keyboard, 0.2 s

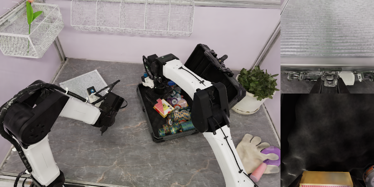R 83 669 537, -4 100 5, 79 0 61, 64. L -205 676 504, -44 55 70, 85 1 53, 22. Camera 721, 0 75 66, 100 0 0

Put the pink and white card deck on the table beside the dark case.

R> x10 L> d1 f3 s4 i6 j3 x19
